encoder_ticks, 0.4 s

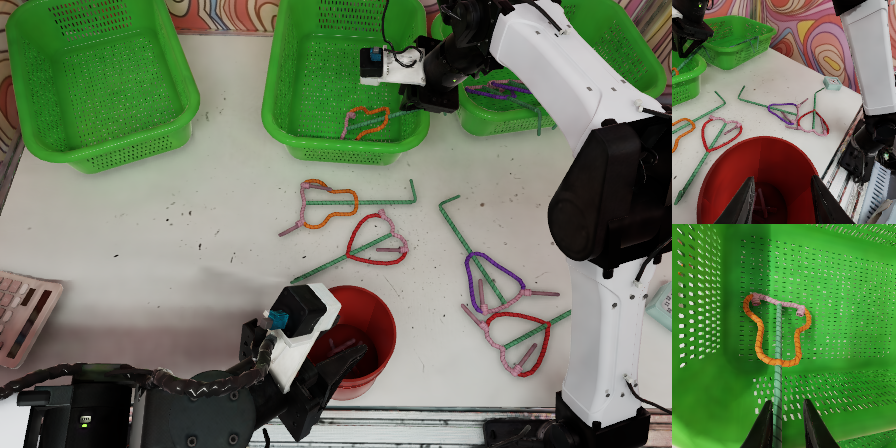R joints 16 131 123 -61 -15 -73, 497 -121 118, 27 34 -90, 96 -2 28, 22. L joints -86 53 32 -2 -28 -22, 99 -7 204, 53 -77 -35, -77 -61 18, 38. Camera -16 15 690, 45 -3 -89, -1 -100 3
2230,3540,3444,1354,1879,1212,22,1069,2652,2408,2030,1730,1794,38

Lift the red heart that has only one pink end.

2233,3536,3559,1209,1878,1192,22,1097,2667,2462,1994,1781,1744,38
